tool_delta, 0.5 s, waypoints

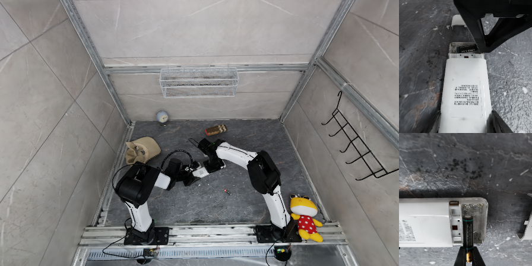R 71 871 425, -1 100 1, 91 0 41, 9. L -25 890 409, 74 58 34, 42 0 -91, 53. Camera 907, -1 78 63, 100 1 0

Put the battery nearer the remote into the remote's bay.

R503500506499502500491 L500500500500500500487
